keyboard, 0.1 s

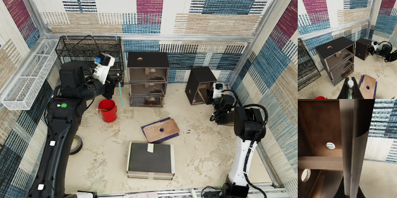R 408 788 735, -19 9 98, 98 0 20, 9. L -99 445 470, 64 24 73, 76 0 -65, 4. Camera 888, 2 77 64, 100 -3 0

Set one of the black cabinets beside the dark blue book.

R> r11 s4 x9 L> x4
